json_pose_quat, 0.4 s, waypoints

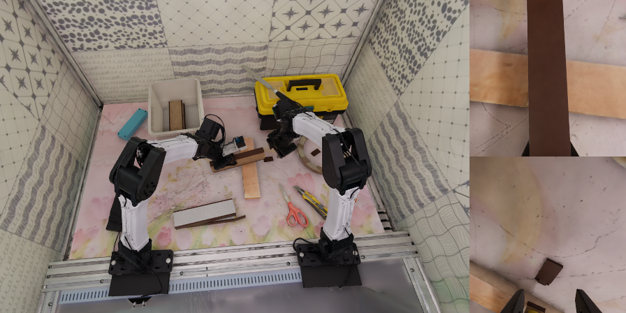R 386 -177 58, 13 14 -98, -82 -54 -18, 45. L 355 -6 50, 12 -63 -76, -98 -18 0, 22. Camera -158 9 920, 52 -2 -85, -4 -100 0
{"right": {"position": [0.386, -0.177, 0.058], "rotation": [0.090, -0.878, 0.469, -0.024], "gripper": 0.045}, "left": {"position": [0.355, -0.006, 0.050], "rotation": [0.219, 0.722, -0.601, 0.265], "gripper": 0.022}}

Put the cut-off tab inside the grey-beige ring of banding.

{"right": {"position": [0.382, -0.180, 0.042], "rotation": [0.054, -0.812, 0.580, 0.036]}, "left": {"position": [0.355, -0.005, 0.049], "rotation": [0.218, 0.722, -0.601, 0.264], "gripper": 0.000}}
